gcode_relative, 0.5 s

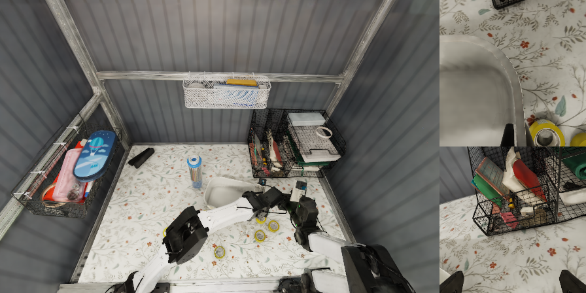R 351 -283 114, 94 7 -34, -3 -96 -27, 90. L 312 -152 78, 52 -17 -84, -34 -94 -2, 4. Camera -53 37 871, 67 -3 -74, -3 -100 2

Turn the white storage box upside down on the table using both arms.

T1 G91 G1 X-38.0 Y38.9 Z12.1 A8.2 B-1.6 C2.0 S89.6
T2 G91 G1 X6.7 Y20.6 Z35.1 A-6.6 B0.6 C11.7 S0.0
